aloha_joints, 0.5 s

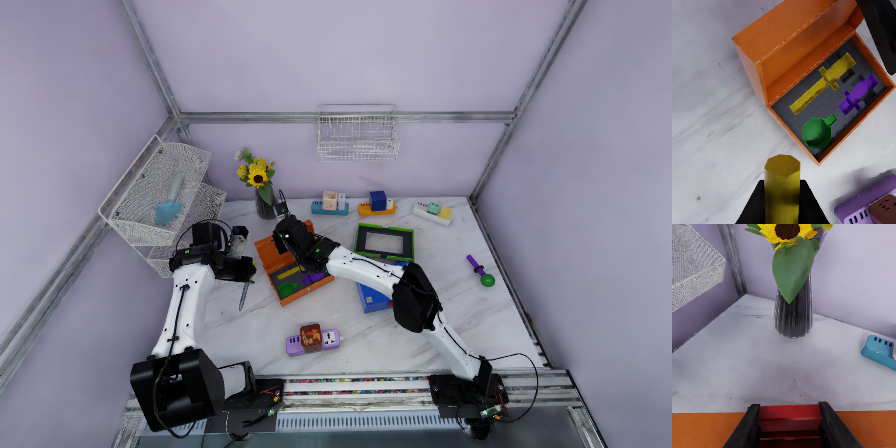R joints 57 138 124 -12 25 11, 428 220 192, 80 45 -40, 49 -87 0, 40. L joints 13 73 64 -59 20 18, 287 306 175, 43 -26 -87, -22 -96 18, 20. Camera -128 63 874, 64 -1 -77, -2 -100 0
[0.219, 1.273, 1.115, -1.023, 0.346, 0.311, 0.22, 0.996, 2.405, 2.170, -0.208, 0.441, 0.195, 0.43]

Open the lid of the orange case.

[0.219, 1.273, 1.115, -1.023, 0.346, 0.311, 0.05, 0.998, 2.390, 2.152, -0.202, 0.443, 0.194, 0.63]
